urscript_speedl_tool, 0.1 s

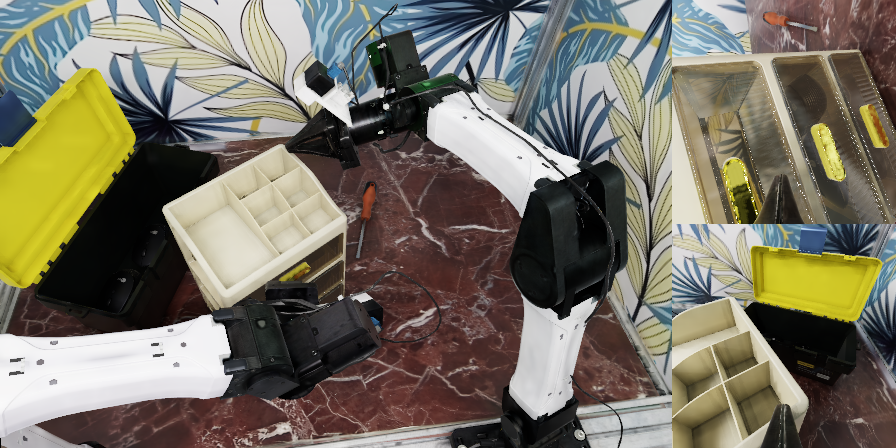R -61 477 507, -94 32 -10, -11 -2 99, 0. L -58 587 326, -6 54 84, 1 84 -54, 0. Camera 774, 0 80 60, 100 0 0

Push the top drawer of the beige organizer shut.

speedl(in_tool([0.000, 0.000, 0.000, 0.00, 0.00, 0.00]), a=5) # right
rq_move(255) # right
speedl(in_tool([0.000, 0.000, 0.000, 0.00, 0.00, 0.00]), a=5) # left
rq_move(255) # left
